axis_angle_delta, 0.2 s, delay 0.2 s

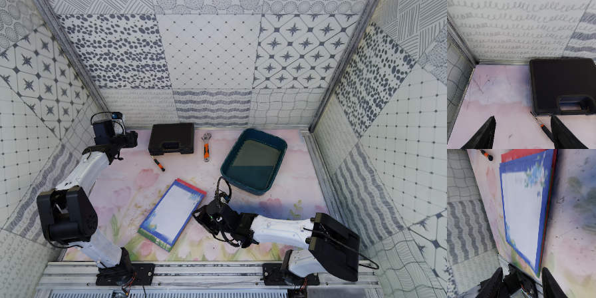R 177 41 107, 36 71 -60, -28 -53 -80, 44. L 508 365 210, 84 3 -55, 4 -100 0, 58. Camera -110 -59 890, 62 0 -78, 0 -100 0

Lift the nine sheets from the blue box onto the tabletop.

done
